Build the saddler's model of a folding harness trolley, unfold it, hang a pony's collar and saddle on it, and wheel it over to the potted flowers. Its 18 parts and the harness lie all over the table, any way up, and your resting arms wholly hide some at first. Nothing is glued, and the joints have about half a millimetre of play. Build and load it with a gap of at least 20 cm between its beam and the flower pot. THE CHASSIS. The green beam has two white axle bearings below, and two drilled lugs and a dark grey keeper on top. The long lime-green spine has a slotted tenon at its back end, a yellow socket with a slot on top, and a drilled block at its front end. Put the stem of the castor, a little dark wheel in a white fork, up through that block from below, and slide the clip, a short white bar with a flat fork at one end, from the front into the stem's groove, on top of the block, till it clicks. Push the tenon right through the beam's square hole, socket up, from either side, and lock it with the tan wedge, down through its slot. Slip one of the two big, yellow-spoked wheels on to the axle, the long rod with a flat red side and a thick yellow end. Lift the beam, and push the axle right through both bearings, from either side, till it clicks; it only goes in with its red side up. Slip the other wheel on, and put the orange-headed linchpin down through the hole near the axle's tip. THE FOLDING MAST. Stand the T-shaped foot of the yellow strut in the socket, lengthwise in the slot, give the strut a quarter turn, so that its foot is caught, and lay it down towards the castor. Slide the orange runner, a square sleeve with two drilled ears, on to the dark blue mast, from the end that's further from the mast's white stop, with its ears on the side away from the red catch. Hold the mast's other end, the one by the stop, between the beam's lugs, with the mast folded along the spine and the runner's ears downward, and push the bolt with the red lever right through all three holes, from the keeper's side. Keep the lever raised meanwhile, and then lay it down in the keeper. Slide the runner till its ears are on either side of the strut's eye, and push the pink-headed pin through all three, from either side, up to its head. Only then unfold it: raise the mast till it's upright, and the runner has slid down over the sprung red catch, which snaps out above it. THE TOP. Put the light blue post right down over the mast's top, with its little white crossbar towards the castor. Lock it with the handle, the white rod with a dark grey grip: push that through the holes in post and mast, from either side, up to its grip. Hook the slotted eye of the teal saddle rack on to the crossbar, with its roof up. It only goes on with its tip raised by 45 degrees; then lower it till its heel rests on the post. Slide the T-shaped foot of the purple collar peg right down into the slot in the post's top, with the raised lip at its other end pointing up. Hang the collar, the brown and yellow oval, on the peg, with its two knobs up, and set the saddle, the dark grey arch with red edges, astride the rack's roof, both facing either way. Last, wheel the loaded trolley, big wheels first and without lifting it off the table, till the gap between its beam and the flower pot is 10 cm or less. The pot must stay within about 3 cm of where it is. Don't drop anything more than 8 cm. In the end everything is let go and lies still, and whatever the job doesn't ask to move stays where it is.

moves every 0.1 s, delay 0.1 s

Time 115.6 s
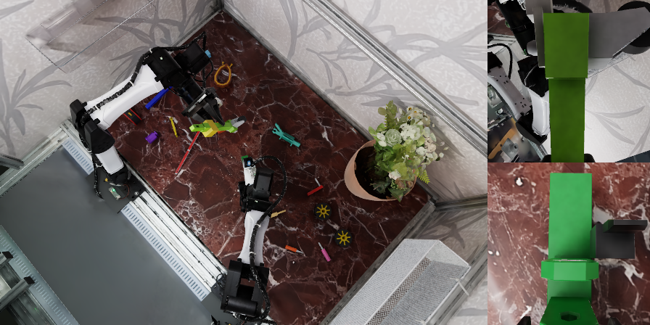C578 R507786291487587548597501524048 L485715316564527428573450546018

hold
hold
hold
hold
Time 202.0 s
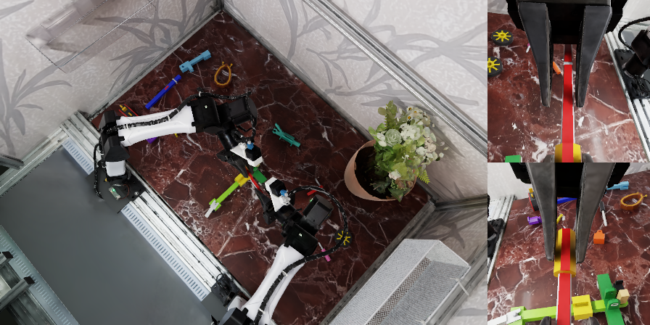C578 R512735277438537569578519560021 L505733286542550424423477441016

R505498493
R505497493
R504497493
R503497493499499503500
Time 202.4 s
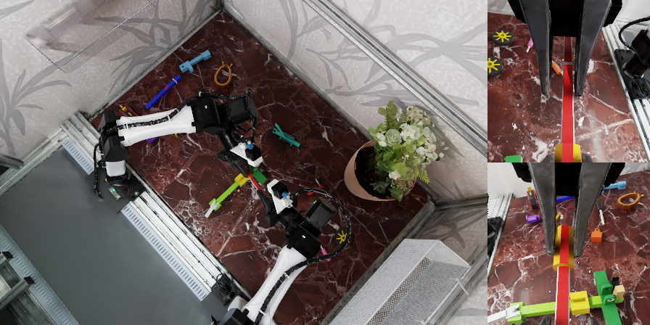C578 R513734276439538570579517559021 L505733286543550424423477441016

R502498493499499504500
R502497493499499504500
R502497492499499504500
R502495492500499504500
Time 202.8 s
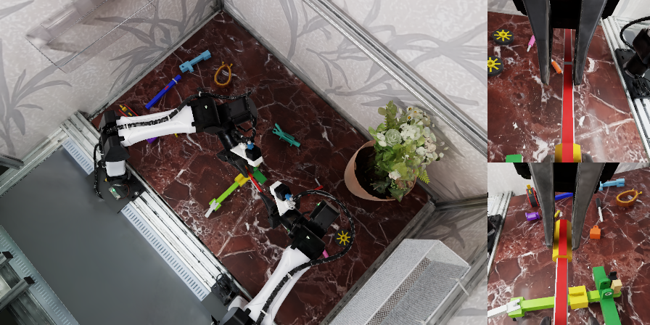C578 R515733274439539569579518559021 L505733286543550425423477441016

R501495492500499504500
R501495492500499504500
R501495493500499505500
R504493491498500504500
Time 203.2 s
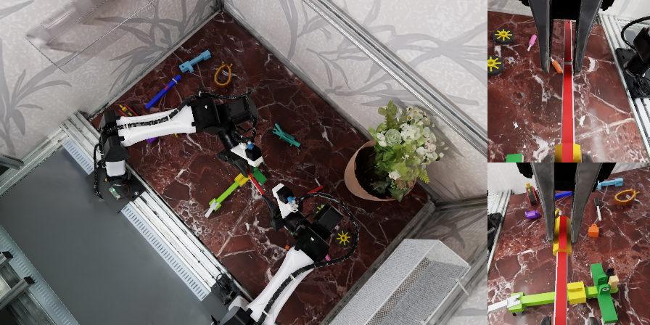C578 R517732273440539570579517559021 L505733287543551425423477441016

R506491489496502504500
R515489481492505502500
R523489475488507501500
R522494475487507501500
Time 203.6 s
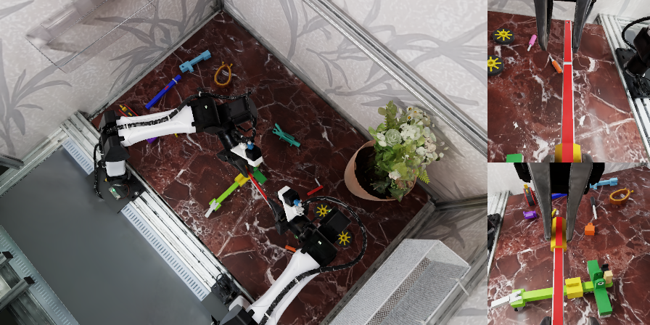C578 R522728270443541571581517556021 L505733287543551425423477441016

R523502473484508502540
R523508471482509502540
R525508472483509502540
R528511472483511501524
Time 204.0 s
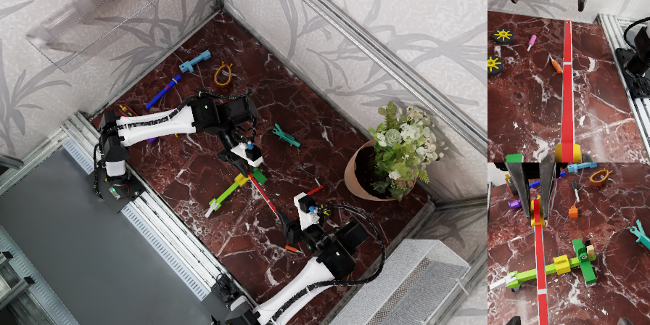C578 R532726263452551571587520545065 L505733286543551425423477441016

R529515473482512501515
R524516477484511501500
R526520480484513501500
R528523481484515501500
